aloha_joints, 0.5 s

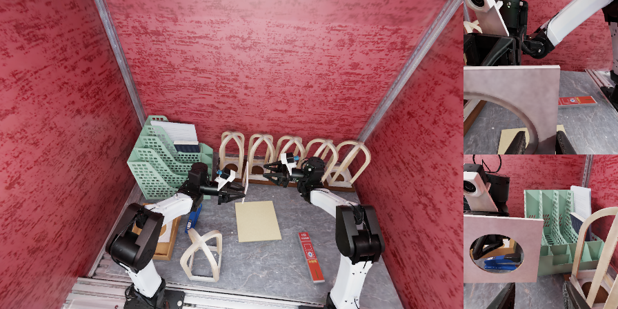R joints 9 117 76 45 -77 3, 446 -68 243, 7 100 0, 100 -7 2, 40. L joints -18 99 57 30 71 8, 342 29 227, 2 -100 -7, -100 -2 6, 25. Camera -78 53 872, 69 4 -72, 9 -100 3
[-0.312, 1.725, 0.990, 0.522, 1.236, 0.147, 0.28, 0.156, 2.035, 1.328, 0.786, -1.337, 0.056, 0.45]

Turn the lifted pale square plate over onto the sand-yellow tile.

[-0.338, 1.785, 0.998, 0.820, 1.228, -0.043, 0.00, 0.180, 2.072, 1.392, 0.789, -1.386, 0.105, 0.46]
